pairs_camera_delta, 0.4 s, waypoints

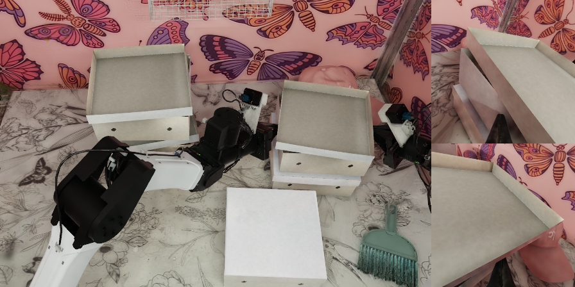R 354 -30 879, -63 -38 68, 67 -71 22, 0. L 139 -34 889, 77 -32 55, 63 30 -71, 0. Camera 803, 1 -62 -78

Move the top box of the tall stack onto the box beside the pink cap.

R: position x=+5 y=+16 z=+1 rotation rx=-2.0 ry=-1.6 rz=+0.5 | L: position x=-11 y=-5 z=+3 rotation rx=+1.2 ry=+0.0 rz=-0.4 grip=+1
